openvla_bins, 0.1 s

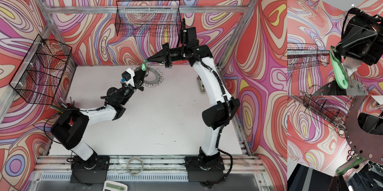R 30 -161 716, -98 16 13, 16 99 -3, 2. L 3 -123 759, 61 -79 -6, 73 59 -35, 2. Camera 937, -2 -56 -83

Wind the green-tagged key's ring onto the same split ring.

128 128 128 128 128 128 0 128 128 128 128 128 128 0
